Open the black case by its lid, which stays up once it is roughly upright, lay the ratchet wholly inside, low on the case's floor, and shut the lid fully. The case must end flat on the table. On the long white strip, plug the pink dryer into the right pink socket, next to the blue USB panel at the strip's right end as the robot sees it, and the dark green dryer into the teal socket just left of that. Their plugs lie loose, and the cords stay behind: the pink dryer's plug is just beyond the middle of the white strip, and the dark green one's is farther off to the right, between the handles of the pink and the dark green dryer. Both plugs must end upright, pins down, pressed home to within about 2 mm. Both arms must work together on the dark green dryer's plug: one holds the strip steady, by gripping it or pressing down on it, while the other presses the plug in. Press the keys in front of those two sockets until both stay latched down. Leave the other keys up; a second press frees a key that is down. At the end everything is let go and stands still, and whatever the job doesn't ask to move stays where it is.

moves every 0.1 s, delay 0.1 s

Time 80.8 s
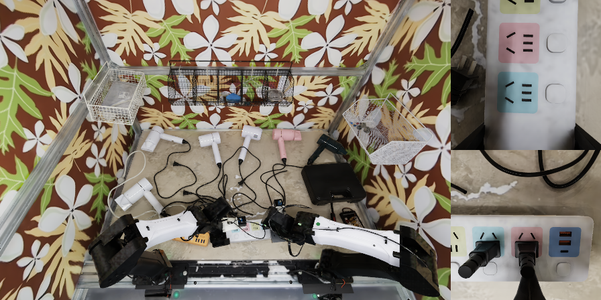C552 R553714312498595530600499509000 L502719313541591505512500401078

R499513501 L499501499
R499511501 L499501499
R499511501 L498501499
R500511500 L498501499
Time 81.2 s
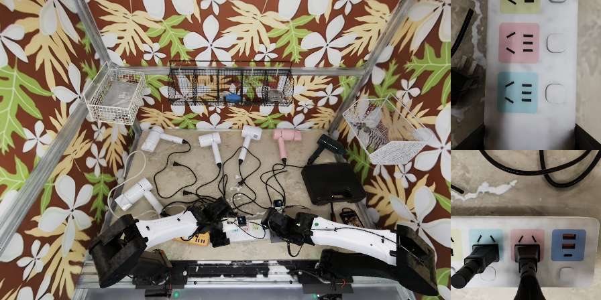C552 R552716313498595530600500509000 L502719313541591505512500401078

R500511500 L498501499
R501504499 L499501499
R501497499 L499501499
R501491499 L499501499
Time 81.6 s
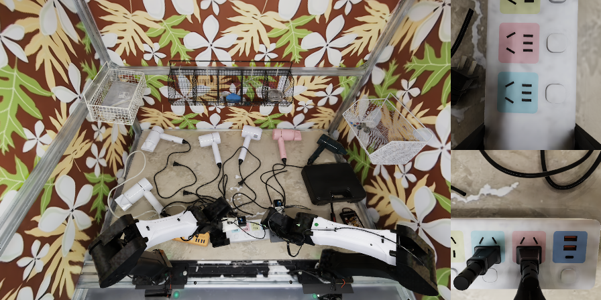C552 R552716313497595531600500509000 L502719313541591505512500401078

R500485499 L498501499
R500475499 L498501499
R499467499 L499501499
R497462501499500500500 L499501499
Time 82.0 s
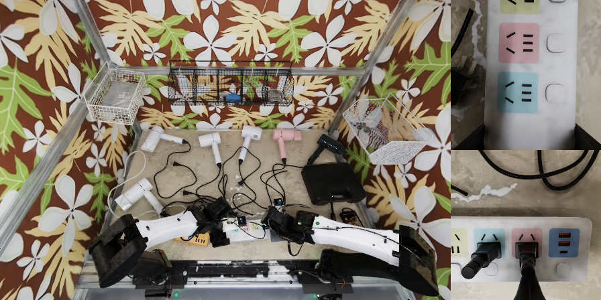C552 R552712313498595530600499509000 L502719313541591505512500401078

R496461502 L499501499
R489462509495500498500 L498501499
R483464515493500497500 L498501499
R487477512493500497500 L499501499
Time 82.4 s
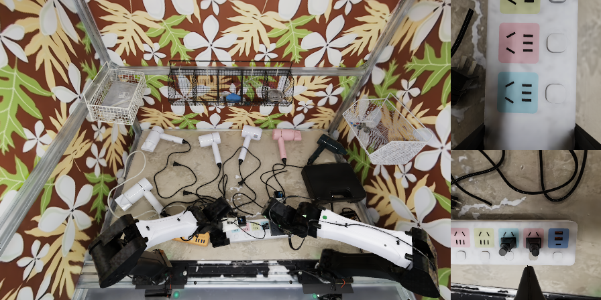C552 R549699315496595530600501508000 L502719313541591505512500401078

R494490503495498497500 L499501499
R502498495496498497500 L498501499
R502499496497499498500 L498501499
R499498498
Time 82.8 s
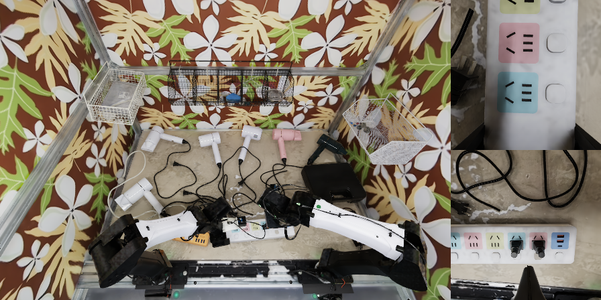C552 R546696318498596526600500509000 L502719313541591505512500401078

R498498499 L499501499
R498497501 L499501499
R498498501 L499501499
R498499501 L499501499
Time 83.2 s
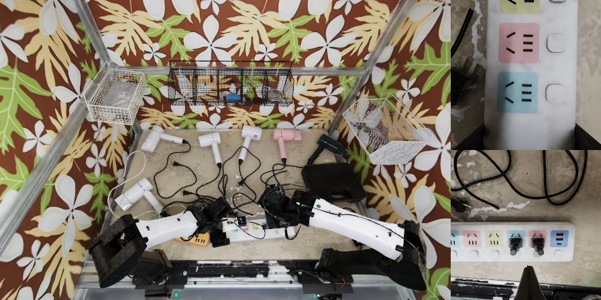C552 R546695317498597525600499509000 L502719313541591505512500401078

L498501499
L498501499
L499501499
L499501499
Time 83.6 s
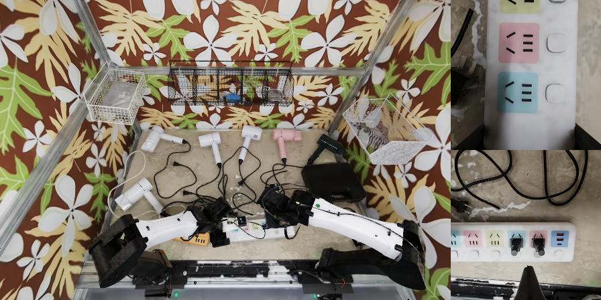C552 R546695317499597524600499509000 L502719313541591505512500401078

R514497506505500500521 L499501499499500500519
R528495511509500501521 L498501499499500500519
R540494515513500501515 L501499500500500499513
R546494517516499500522 L511492506503501494500
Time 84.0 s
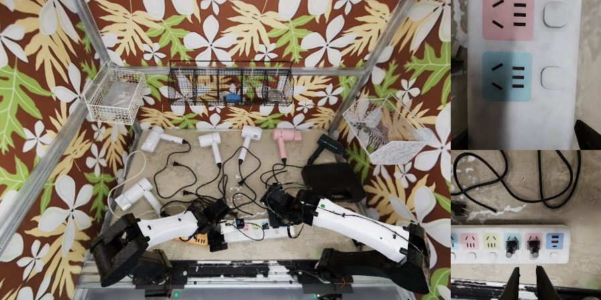C552 R550694319497596528600501508020 L498722310535594502512497401095

R545495518516498499521 L511492507503501494500
R544496520517497498511 L511492506503501494500
R529498515512497498500 L511492506503501494500
R528500515513496498522 L506485505503501495500
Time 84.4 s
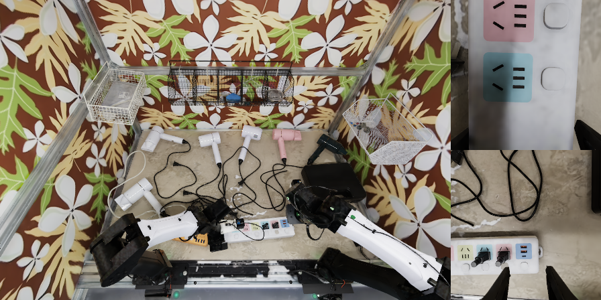C552 R566691324496591541600502505041 L499722311536593502512498401095

R530501517513496498522 L501478503502501495500
R539503519515497499511 L496472502502500496500
R537501519517495500511 L492470502
R533502520517493500511 L490471502
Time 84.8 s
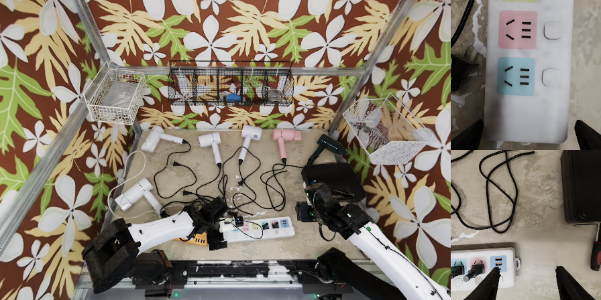C552 R576692327499587550600500503062 L499718312539592505513499401095

R531504521516491500507 L488473502
R529505523517490500512 L485476504500497499500
R527506524518488500512 L483477506500493497500
R525505525520487500506 L481477508501490495500
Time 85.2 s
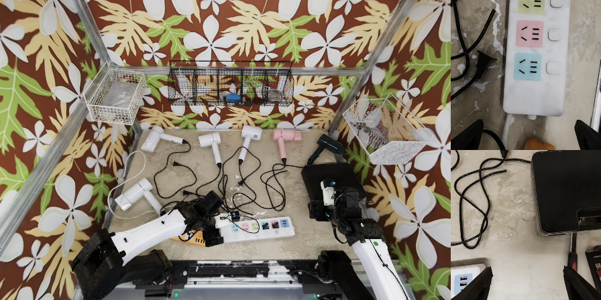C552 R594694331502579562600500497081 L495709314541591507516501401095

R525502527521487500512 L482478511501489494500
R526500528522487500511 L482479511501488494500
R527500529522487499506 L482481512500487494500
R514497523519487498500 L479478514501485493500
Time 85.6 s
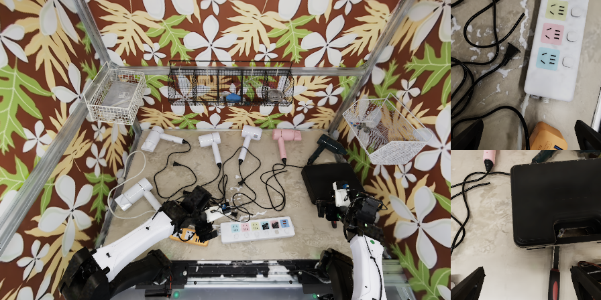C552 R607698336500570571600502498095 L488703318545588516530502404095

R501493518515488497500 L476475517501483492500
R493489513512489497500 L476473518502483492500
R494490509510493497500 L480474516502485492500
R495494506507495498500 L485476513502489493500
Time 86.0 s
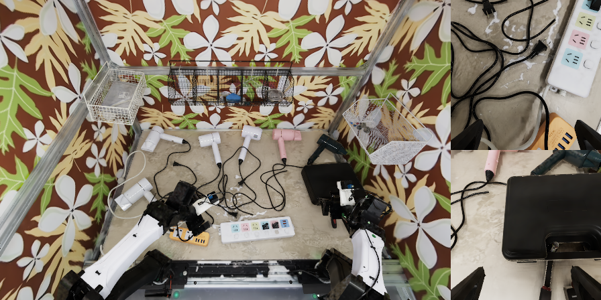C552 R610699340496564576600502504095 L480698324546585526546502411095

R495497504505496499500 L492482508501493494500
R497499502503498500500 L494484507501495495500
R498500501 L495484506501495495500
L495483508502495495500
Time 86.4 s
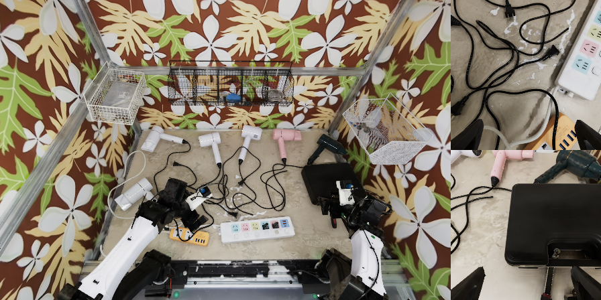C552 R609697341493560579600500508095 L475693327547582532557500418095

L496483507502496495500
L497484507502496496500
L497485506502496496500
L497485506503496496500
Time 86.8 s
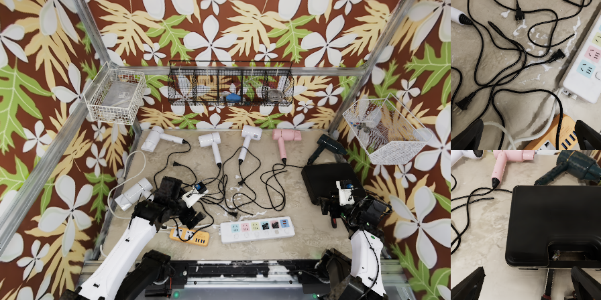C552 R609697341493560580600500508095 L473691329547581535561499421095

L496485507503496496500
L498486505502498497500
L500488504502499498500
L502490503
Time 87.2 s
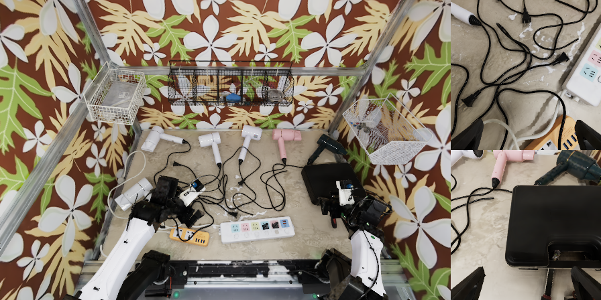C552 R609697341493560580600500508095 L471690330547579538564498423095

L502491503
L502491502
L502491502
L502493502
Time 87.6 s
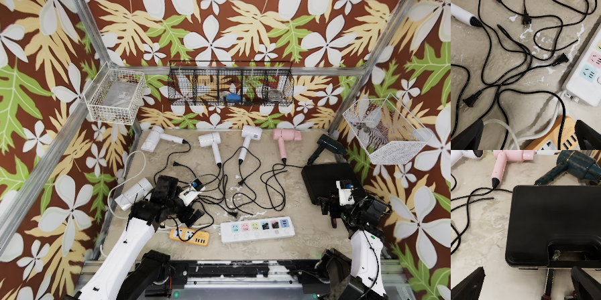C552 R609697341493560580600500508095 L471689330548579538564498424095

L501496501
L501498500
hold
hold
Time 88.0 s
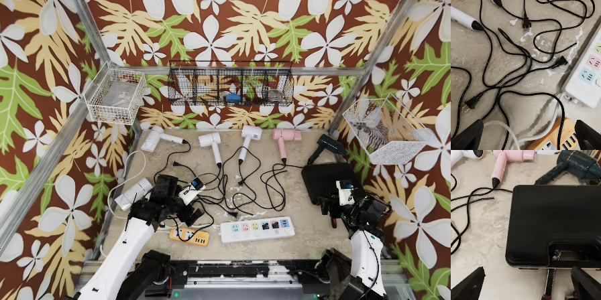C552 R609697341493560580600500508095 L472687331548578539564498423095

hold
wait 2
R499510507
R499517513
R500520516
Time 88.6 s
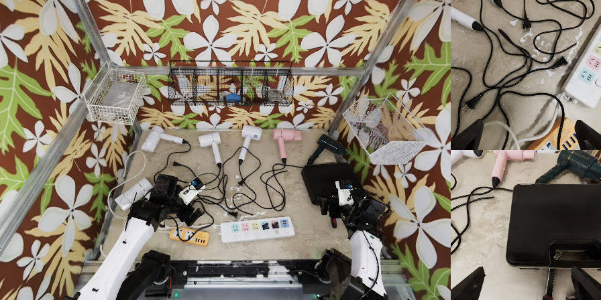C552 R608699342492560579600501509095 L472687331548578539564498423095

R504515517502502498500
R507507517505503497500
R507502517506502496500
R507499516506502496500
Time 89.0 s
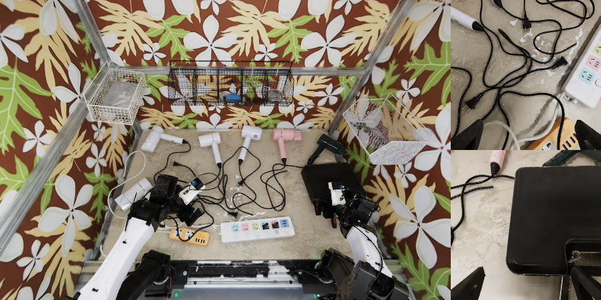C552 R607708345491563577600504509095 L472687331548578539564498423095

R506497513505501497500
R505498511504501497500
R505499510504501498500
R504502510503501498500
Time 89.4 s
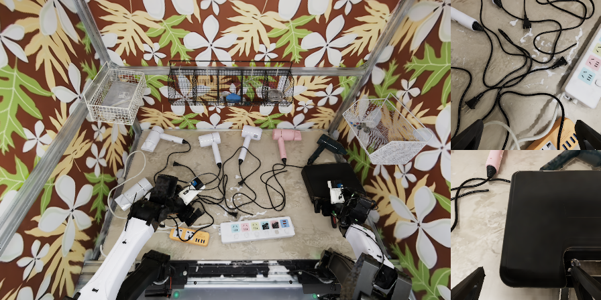C552 R607709347492562578600502508095 L472687331548578539564499423095

R503503509503501498500
R503500508503501498500
R504497507503501498500
R504496505
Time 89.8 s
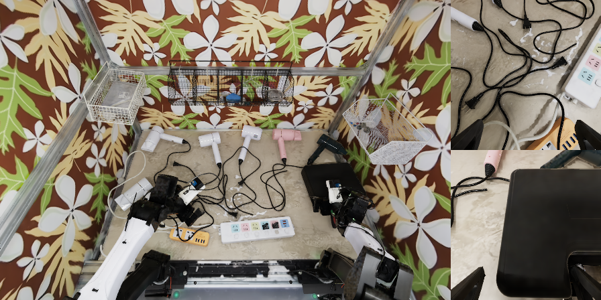C552 R607710349493561579600501508095 L472687331548578539564499423095

R503497504
R503497504
R502497504
R502497503
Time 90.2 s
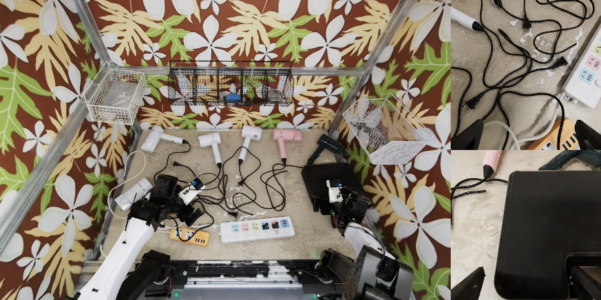C552 R608710349494561579600501508095 L472687331548578539564499423095

R501497502
R501498501
hold
R501499501500500500495
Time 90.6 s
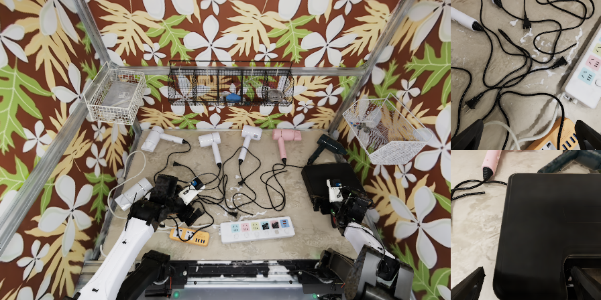C552 R608710350494560580600500507095 L472687331548578539564499423095

R501499500500500500495
R501499500500500500495
R501499500500500500495
R500499501500500500495
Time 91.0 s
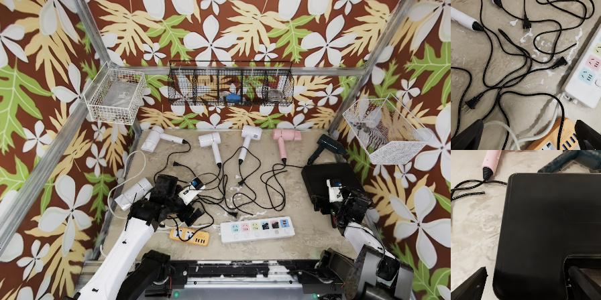C552 R608710350494560580600500507089 L472687331548578539564499423095

R500499501500500500495
R500499501500500500495
R501499500500500500495
R501499500500500500495
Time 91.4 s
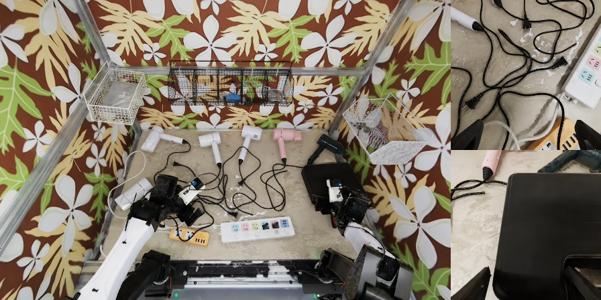C552 R608710350494560580600500507081 L472687331548578539564499423095

R500499500500500500495
R499499501500499500495
R499499501500499500495
R500499500501499500495
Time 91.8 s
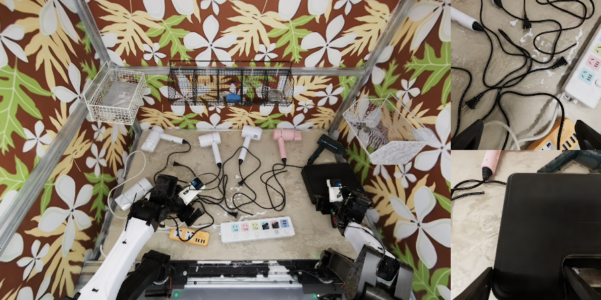C552 R608710350494560580600500507075 L472687331548578539564499423095

R499499500501499500495
R499499501501499500495
R499499501501499500495
R499499500500499500508
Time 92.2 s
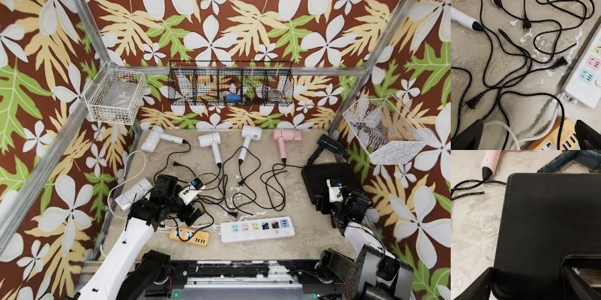C552 R608710350494560580600500507075 L472687331548578539564499423095

hold
hold
hold
R498485503502499501500
R497470505503499502500
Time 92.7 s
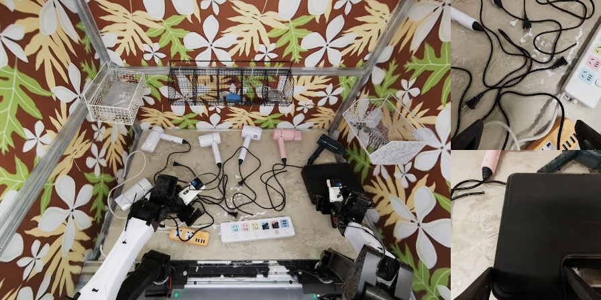C552 R608710350494561579600500507075 L472687331548578539564499423095

R497457509503499502500
R498448513504499501500
R498448518500500500500
R497451520496501500500
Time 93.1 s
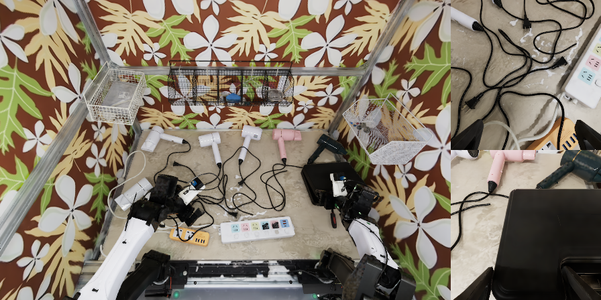C552 R608699352492560579600501509075 L472687331548578539564499423095

R497457523489501499500
R499465523483503499500
R501473523478504498500
R501477521475504497500
